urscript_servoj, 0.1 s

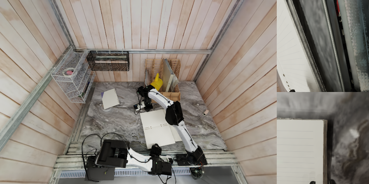R joints 36 146 137 -87 -2 -65, 371 -26 43, -12 -3 -99, 97 19 -12, 17. L joints -98 111 60 -27 -47 17, 68 -65 25, 70 -25 -67, -63 23 -74, 58. Camera -113 68 884, 63 -2 -77, -2 -100 1
servoj([0.6332, 2.5435, 2.3878, -1.5228, -0.0304, -1.1294]) # right
rq_move(210) # right
servoj([-1.7156, 1.9362, 1.0464, -0.4629, -0.8154, 0.3024]) # left
rq_move(98) # left

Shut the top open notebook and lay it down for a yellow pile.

servoj([0.6285, 2.5354, 2.3679, -1.5100, -0.0315, -1.1337]) # right
rq_move(212) # right
rq_move(97) # left
